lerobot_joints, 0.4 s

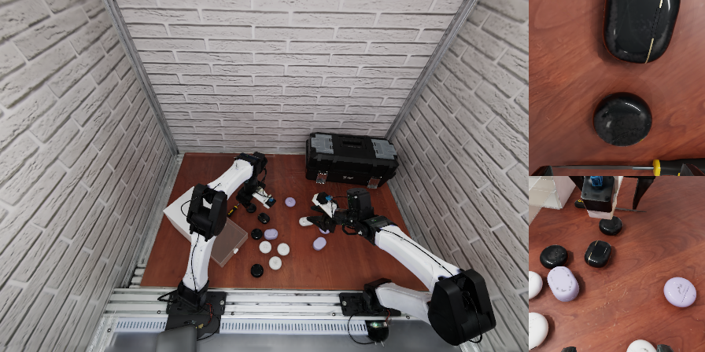R joints 17 66 39 -12 -39 -29, 276 -112 160, 38 77 -51, 90 -44 1, 44. L joints -24 125 109 -74 -1 100, 388 127 76, 0 0 -100, -82 57 0, 72. Camera -121 81 877, 63 -1 -78, 0 -100 2
{"right_j1.pos": 17.5, "right_j2.pos": 66.4, "right_j3.pos": 38.6, "right_j4.pos": -12.0, "right_j5.pos": -39.0, "right_j6.pos": -29.2, "right_grip.pos": 50, "left_j1.pos": -24.2, "left_j2.pos": 124.9, "left_j3.pos": 109.1, "left_j4.pos": -73.9, "left_j5.pos": -0.7, "left_j6.pos": 99.7, "left_grip.pos": 82}

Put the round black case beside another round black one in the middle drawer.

{"right_j1.pos": 17.1, "right_j2.pos": 66.5, "right_j3.pos": 38.2, "right_j4.pos": -13.2, "right_j5.pos": -41.3, "right_j6.pos": -30.1, "right_grip.pos": 50, "left_j1.pos": -24.3, "left_j2.pos": 125.5, "left_j3.pos": 109.1, "left_j4.pos": -74.5, "left_j5.pos": -0.4, "left_j6.pos": 100.4, "left_grip.pos": 82}
